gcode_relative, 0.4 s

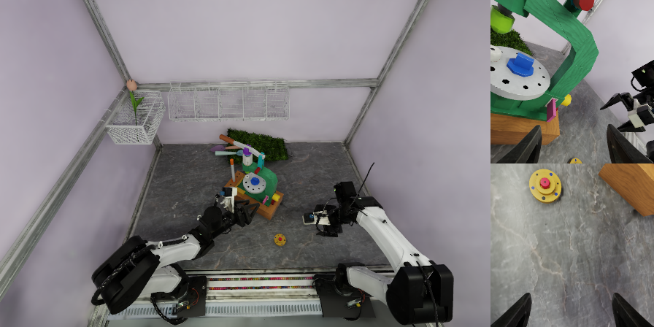R 203 -236 103, 15 37 -92, 99 2 17, 76. L 255 31 181, 60 -79 -11, -59 -53 61, 61. Camera -113 59 888, 63 -1 -78, -2 -100 0

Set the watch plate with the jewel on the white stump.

T1 G91 G1 X9.2 Y-24.9 Z15.6 A-4.7 B-4.3 C-3.2 S75.6
T2 G91 G1 X-22.7 Y-23.5 Z-31.1 A8.0 B-5.0 C-3.9 S64.5
